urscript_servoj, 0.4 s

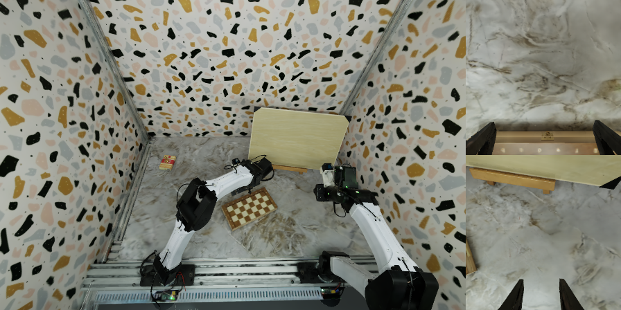R joints -5 62 49 -43 -2 -4, 281 -320 158, 57 0 -82, 0 -100 0, 36. L joints -48 126 106 -62 -27 -72, 358 15 84, 41 20 -89, 43 -90 -1, 95. Camera -117 75 888, 63 -3 -77, -2 -100 2
servoj([-0.0829, 1.0748, 0.8515, -0.7535, -0.0423, -0.0658]) # right
rq_move(157) # right
servoj([-0.8405, 2.1991, 1.8421, -1.0840, -0.4673, -1.2492]) # left
rq_move(1) # left

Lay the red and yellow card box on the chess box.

rq_move(156) # right
servoj([-0.7449, 2.1024, 1.6974, -0.9783, -0.4353, -1.0861]) # left
rq_move(0) # left
